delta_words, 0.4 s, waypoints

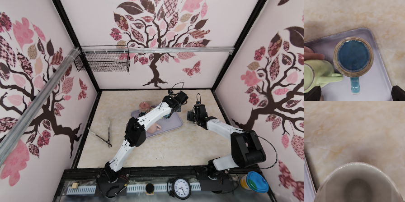R 328 793 524, 9 73 68, 99 0 -13, 80. L 127 712 544, -2 79 62, 100 -1 5, 93. Camera 877, 0 76 64, 100 0 0

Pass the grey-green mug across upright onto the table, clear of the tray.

R right 1 tipaway 0 close 19 L left 2 down 9 away 1 tipnear 1 tipleft 1 open 1
